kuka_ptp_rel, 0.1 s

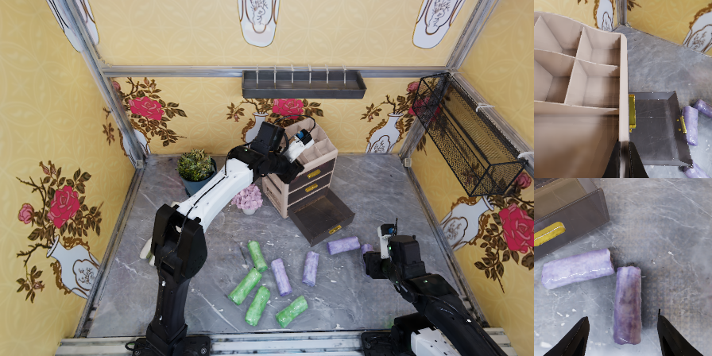R joints 11 39 18 -28 6 9, 224 -282 90, 67 1 -75, 0 -100 -2, 61. L joints -33 117 112 -36 21 17, 439 -55 260, 40 -69 -60, -86 -51 0, 8. Camera -140 63 885, 65 -2 -76, -2 -100 1

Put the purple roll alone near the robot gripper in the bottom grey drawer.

R: PTP_REL {A1 -0.08, A2 -0.04, A3 0.03, A4 -0.16, A5 -0.12, A6 -0.07}
R: GRIP(62.0)
L: GRIP(0.0)
